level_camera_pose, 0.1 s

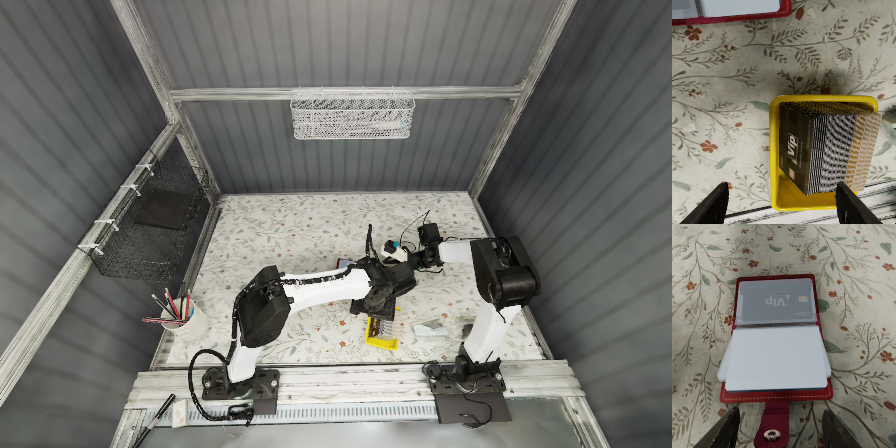R 165 828 488, -78 62 12, 18 4 98, 52. L 99 779 317, 8 99 11, 98 -6 -21, 72. Camera 876, -1 77 64, 100 1 0
R541707372422562512518504598052 L525695329508599511598494479072

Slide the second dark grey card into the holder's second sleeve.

R540704371420559511516502599052 L525697327502599511598500480073
